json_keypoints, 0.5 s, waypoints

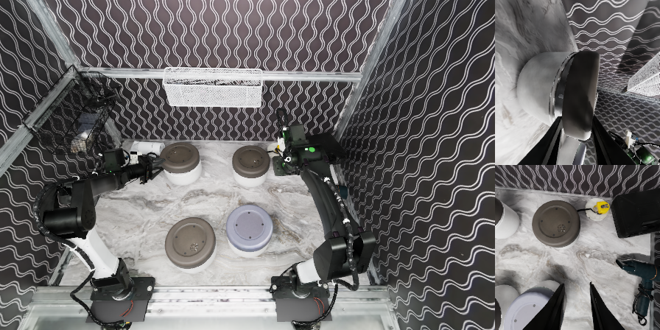R 344 -245 249, 51 8 -85, 15 -99 -1, 34. L 454 247 126, 63 -67 -40, 29 -27 92, 39. Camera -153 -94 885, 62 -3 -78, -1 -100 3
{"right": {"points": [282.8, -254.7, 351.2, 340.3, -217.7, 248.9, 348.4, -271.5, 248.5]}, "left": {"points": [378.6, 328.1, 173.8, 462.1, 239.4, 153.2, 445.2, 255.6, 99.2]}}

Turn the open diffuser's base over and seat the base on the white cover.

{"right": {"points": [282.7, -254.7, 351.2, 340.2, -218.1, 248.9, 348.2, -271.2, 248.4]}, "left": {"points": [375.7, 329.6, 174.7, 457.6, 243.5, 145.6, 443.3, 257.0, 103.3]}}
